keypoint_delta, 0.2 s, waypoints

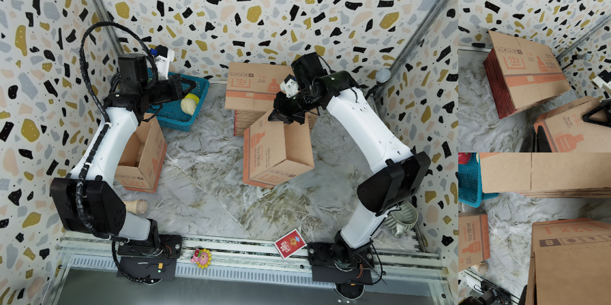R 138 606 493, -50 83 24, 85 52 -4, 3. L -109 530 555, 72 36 60, 66 -62 -42, 0. Camera 859, 1 86 52, 100 -1 0

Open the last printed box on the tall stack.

R479511501537525496532514496 L519511532489520502486514504
